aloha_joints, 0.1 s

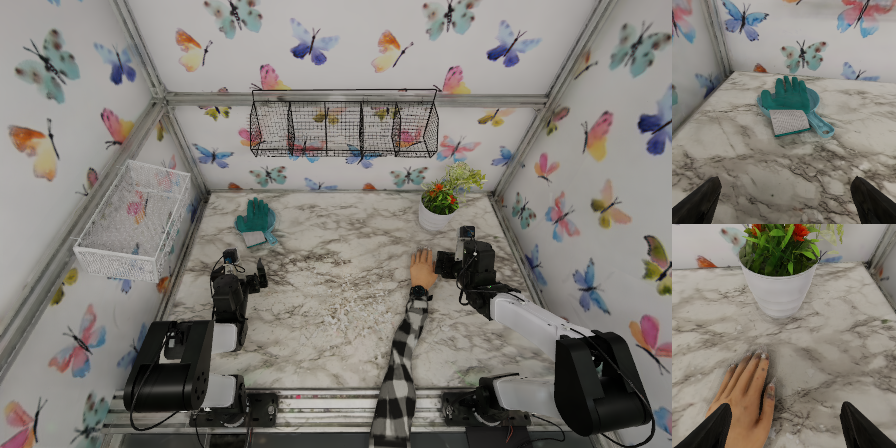R joints 9 75 34 7 12 6, 368 -282 128, 83 -8 -55, -8 -100 1, 81. L joints 1 81 12 54 -6 -3, 345 327 113, 96 11 -27, 12 -99 3, 92. Camera -122 70 881, 63 -1 -78, -1 -100 1
[0.024, 1.412, 0.201, 0.936, -0.097, -0.061, 1.00, 0.156, 1.315, 0.589, 0.124, 0.204, 0.109, 0.88]

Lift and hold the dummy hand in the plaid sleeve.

[0.024, 1.412, 0.201, 0.936, -0.097, -0.061, 1.00, 0.210, 1.358, 0.809, -0.350, 0.227, 0.247, 0.87]
